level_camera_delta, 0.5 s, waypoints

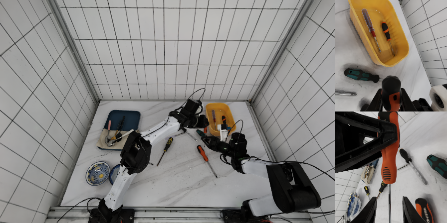R 204 771 461, -71 31 63, 59 76 28, 37. L 211 735 537, 73 63 28, 68 -62 -39, 25. Camera 891, 0 76 65, 100 0 0

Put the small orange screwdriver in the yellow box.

R503494509504503500495 L500497500501500500475
